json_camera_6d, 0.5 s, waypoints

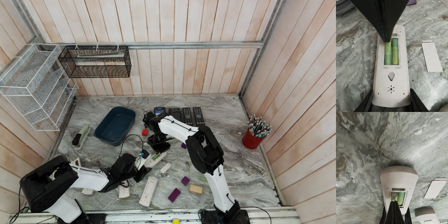R -55 206 929, -14 72 68, 68 57 -46, 0. L -110 272 915, 57 1 82, 68 56 -48, 48. Camera 891, -1 -64 -77
{"right": {"position": [-0.055, 0.206, 0.929], "rotation": [0.720, -0.400, 0.566, 0.679, 0.573, -0.459], "gripper": 0.000}, "left": {"position": [-0.110, 0.272, 0.915], "rotation": [0.464, -0.828, -0.314, 0.678, 0.560, -0.476], "gripper": 0.048}}

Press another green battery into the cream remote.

{"right": {"position": [-0.043, 0.236, 0.951], "rotation": [0.735, -0.401, 0.547, 0.676, 0.506, -0.536], "gripper": 0.000}, "left": {"position": [-0.109, 0.273, 0.915], "rotation": [0.458, -0.830, -0.318, 0.681, 0.557, -0.474], "gripper": 0.041}}
